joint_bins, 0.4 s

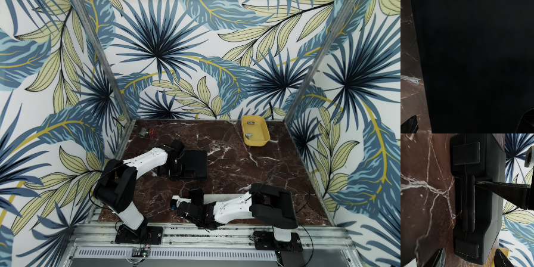R joints 82 109 53 7 55 -40, 192 79 72, 86 26 -44, 45 1 89, 47. L joints -25 92 59 -51 -5 -26, 273 192 56, 10 3 -99, 2 -100 -3, 89. Camera -145 32 870, 66 2 -75, 4 -100 1

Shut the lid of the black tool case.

128 128 128 128 128 127 130 128 128 137 118 129 129 247
